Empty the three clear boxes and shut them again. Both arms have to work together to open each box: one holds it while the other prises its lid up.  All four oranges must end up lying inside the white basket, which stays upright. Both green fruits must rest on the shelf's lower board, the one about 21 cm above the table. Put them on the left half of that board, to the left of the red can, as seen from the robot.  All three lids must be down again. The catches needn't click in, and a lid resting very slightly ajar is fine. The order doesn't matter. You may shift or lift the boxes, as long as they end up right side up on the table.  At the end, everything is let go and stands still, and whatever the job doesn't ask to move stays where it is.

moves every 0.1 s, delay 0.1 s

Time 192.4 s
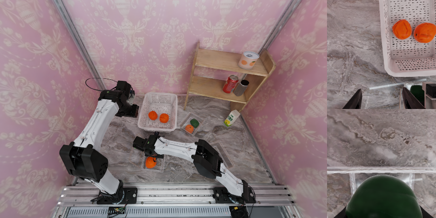C551 R487696319503597524599501484064 L453643359507592537599497487060

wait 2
R500489498
R500478497
R500467496
R501463494
R504461492
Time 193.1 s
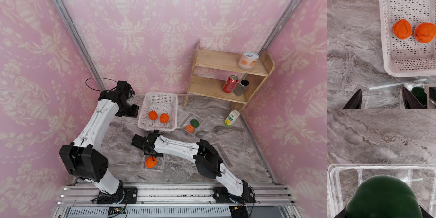C551 R485689320502597525599502484064 L453643359507592537599497487060

R506459491500499499500
R511457494502498500500 L505500493500505502500
R515456498505497501500 L509500487500509504500
R520449504508496504500 L513500481499513505500
R524445509511495505500 L514499477499516506500
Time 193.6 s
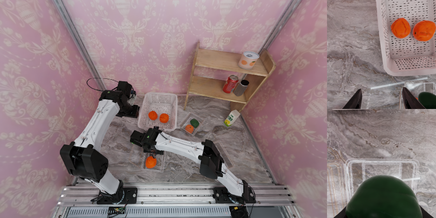C551 R487679320502597526599502485064 L454644358508593536598499483060

R525446512512494506500 L513495475500516506500
R526453521512495506500 L511494474501516506524
R527459525512496505500 L510495474501516507524
R528463526512496504500 L510496475500516507513
R520471519510496503500 L506497481500512505500
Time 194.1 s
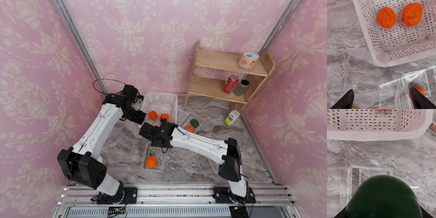C551 R498663325497593536599507491064 L461643351509594534593504463083

R520471519511496504500 L506498480500512505500
R522471521511496504500 L506499478500512505500
R529469525512496504500 L509499475500514506500
R522471521511497504500 L507497480500512504500
R521471521512497504500 L505498481500512504500
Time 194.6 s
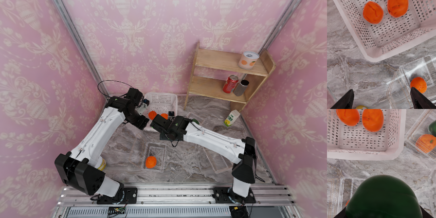C551 R509656333496590544600507494064 L466643345509594532585509448083

R522473522512496504500 L505499480500512505500
R528474524512496503500 L508500476500515505500
R523475522511498504500 L507499479500512504500
R521472523512497504500 L505499480500512504500
R521474523513497504500 L505500479500512504500
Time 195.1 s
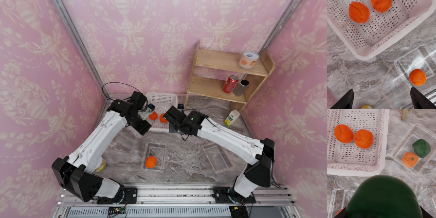C551 R521650342495584553600508496064 L470643339510595530575512435083

R527474525513497503500 L507502476499514505500
R522476522512498503500 L504501480499511504500
R521473523513497503500 L504501480499512504500
R521474523514497503500 L504503480499512504500
R527474527514497503500 L506504476499515505500
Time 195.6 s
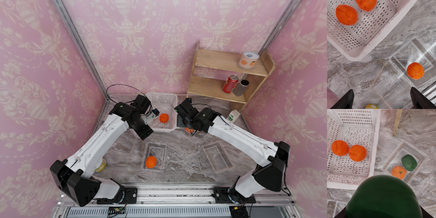C551 R532645351495579561600507498064 L474645333510596526563514424083

R521475522513498504500 L503502480499512504500
R518474523514497504500 L502503480499512504500
R518475524514496504500 L502505480499512504500
R523475527515496503500 L504508476498514504500
R517476523513496504500 L503505481499511503500
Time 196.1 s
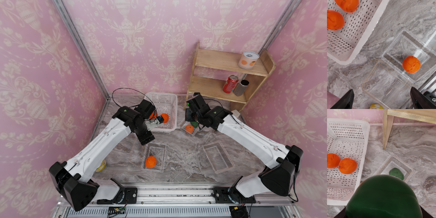C551 R544642359498573568600505498064 L477647327510597523551515415083

R514474523514495504500 L501506481498512503500
R514473525515494505500 L501508481498513503500
R520473530517495504500 L502512477497515504500
R515474524515496504500 L502509481498512503500
R511473526517495504500 L502510482498512502500
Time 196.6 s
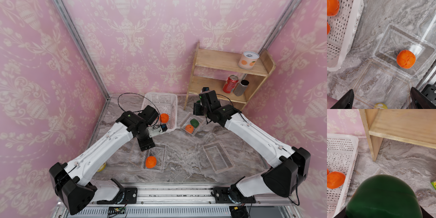C551 R556639369500566575600503497064 L479651321509598518536514408083

R510473529518494504500 L501511482497512502500
R515474535519494503500 L502515479496514503500
R512475529517495503500 L503511484497511501500
R507478533517493503500 L503513484497512501500
R503485537517492502500 L503515484496512501500
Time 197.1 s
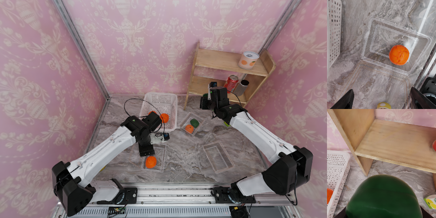C551 R566634380501554584600503497064 L480656315506599513520511403083

R506490544517493501500 L504520480495515501500
R504490534515494501500 L503515484496512500500
R498489536515493501500 L504521483494514501500
R493487539516493502500 L504528482493516501500
R492486533514494502500 L504526483494514501500
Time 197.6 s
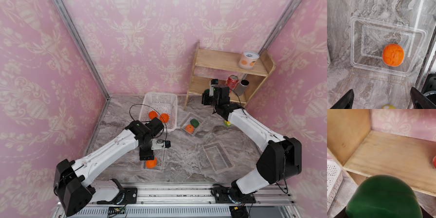C551 R571638393499547588600500500064 L481664310503600507504506400083

R491486535512495503500 L503527486493513501500
R490480535512495503500 L504527490494512501500
R489478542512495504500 L503522492495509501500
R490484543510495504500 L503515492496506500500
R490487542509496503500 L503506495498504498500
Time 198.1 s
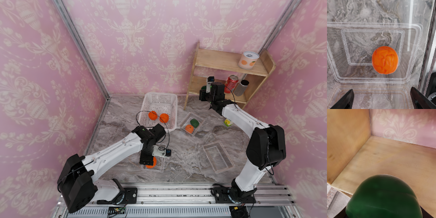C551 R570641407499544590600500501064 L482673307500600501491501400083

R490485542508496503500 L502503494498502498500
R490483540508496503500 L500504493497502499500
R491483538507496503500 L500503492497501499500
R492486534505496503500 L500502493
R492490532504496502500 L500501496
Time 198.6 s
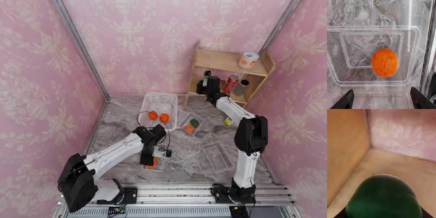C551 R569640423498540592600501501064 L482674307501600499490500401083

R492492529503496502500 L500500498
R492494525503496502500
R493494518503496502500
R493493514503496502500
R493492513503496502500
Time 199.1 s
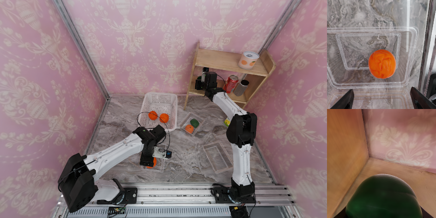C551 R569641432498540591600501502064 L482674306502600498489499401083

R493491514504496502500
R493491510504496502500
R493496506503496502500
R494498504503496502500
R493498504504496502500
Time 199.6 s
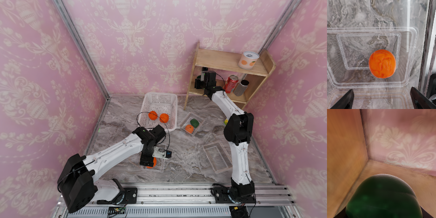C551 R568642435498541591600501502064 L482674306502600499489499401083

R493500504504496502500
R494500504505496502500
R494498504505496502500
R493494504505496502500
R494491504506497503500
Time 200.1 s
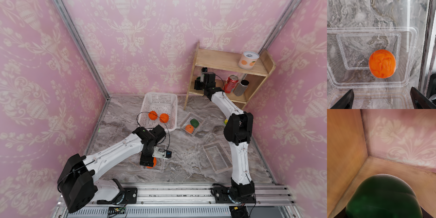C551 R568645435498542591600501502064 L482674306502600499489499401083

R493491504506497503500
R493491504505497503500
R494491503505497502500
R495491502504498502500
R497493502503498501500
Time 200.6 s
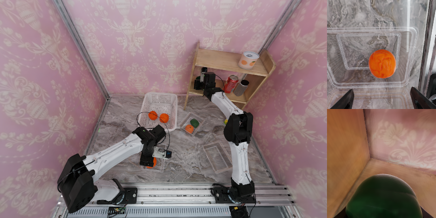C551 R567644436495539592600502504064 L482674306502600499489499401083

R499495501
R500496500
R501497500
R501498499
R501498499
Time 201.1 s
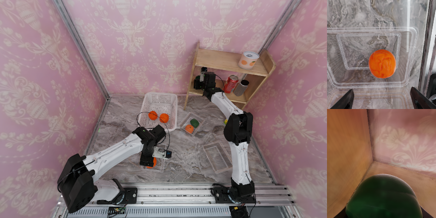C551 R566643436494538592600503506064 L482674306502600499489499401083

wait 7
R501499499500501500518 L502510501
R501499499500501500518 L504520502
R501499499500500500512 L505527503
L508530505500499500500
R500491496 L508529506
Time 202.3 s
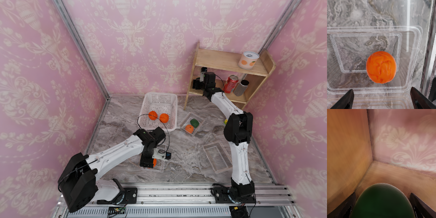C551 R566643436494538592600503506081 L482680306501600498489498401083

R500484492 L508527506
R501483484 L506525505
R501484476 L506524505
R500486470 L505525504
R499485470503500501500 L505525504
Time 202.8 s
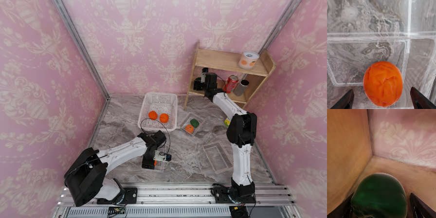C551 R568643430494541591600502506081 L483688306501600498489498401083

R498484469504500501500 L505519504
R498484468505500501500 L505512504
R499484465505501501500 L505506504501499500494
R498483463505501501500 L503505502500499500494
R497483464505500501500 L502505500500499501489
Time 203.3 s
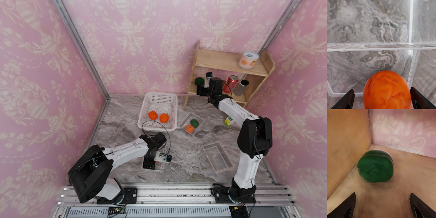C551 R571641414495542591600502505081 L483693307502600499490499401078

R495483468505500501500 L501504500499500501489
R495486474504500501500 L500502500500500501489
R495489482503500501500 L499501500500500501489
R495493485 L500500501500500500489
R495495487 L500500500500500500489
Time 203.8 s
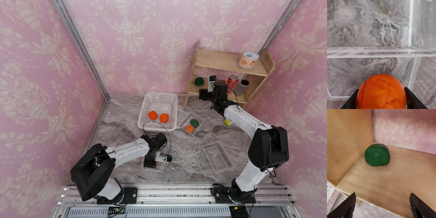C551 R571637403494539592600502506081 L484694307501600499490499400062

R495496487 L500500500500500500489
R494494489 L500499500500500500489
R494493490 L500500500500500500494
R495493491 L500499500500500500494
R495494491 L500500500500500500494
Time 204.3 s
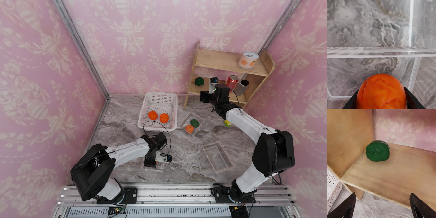C551 R571637398494539592600501506081 L484694307501600499490499400060

R495495492 L500499500500500500504
R495496495
R495496497
R495496499
R495497499
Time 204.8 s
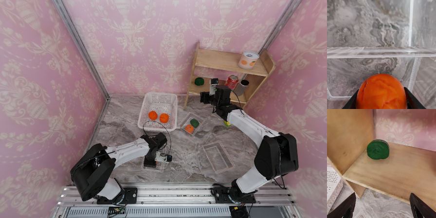C551 R571637397494539592600501506081 L484694307501600499490499400060

R494497499
R495497499
R495496500
R498497500
R500498500
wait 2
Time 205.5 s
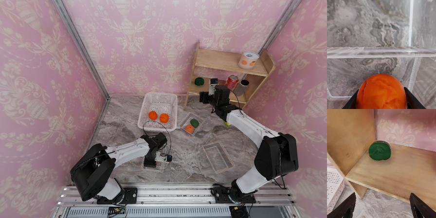C551 R570636396494538592600502505081 L484694307501600499490499400060

hold
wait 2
L500488500
L500476500
L500466501
L500460500
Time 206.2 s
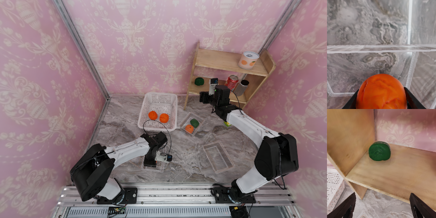C551 R570635396494538592600503505081 L484689307501600498490498401060

L498459499
L496461497500499500500
L497459504503495497500
L498456510506490494500
L501454523509485491500
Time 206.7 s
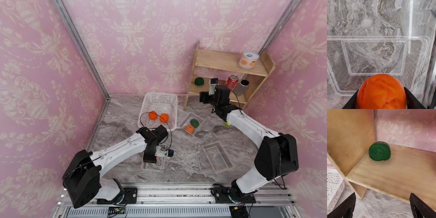C551 R570635396494538592600503505081 L485675309504600501492502400060

L502456533511481490500
L503465540511480490500
L503472542510481490500
L503480536508484492500
L505484540508485491500
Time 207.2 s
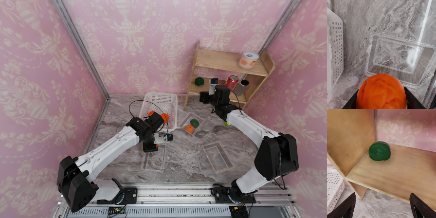C551 R570635396494538592600503505081 L486660321514598515514513402060

L507487544508485491500
L508488546509486491500
L509488550510485490500
L510488552510485489500
L509488552510485489500
